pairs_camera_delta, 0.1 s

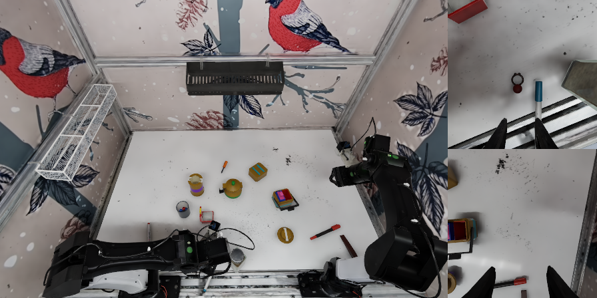R 425 107 809, -7 27 96, 98 -14 11, 53. L -57 372 752, 13 42 90, 91 30 -28, 29. Camera 883, -1 -64 -77

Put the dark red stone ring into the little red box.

R: position x=+0 y=+0 z=+0 rotation rx=+0.1 ry=+0.0 rz=+0.0 grip=-1 | L: position x=-1 y=-4 z=+2 rotation rx=+2.1 ry=-0.1 rz=-0.1 grip=-1
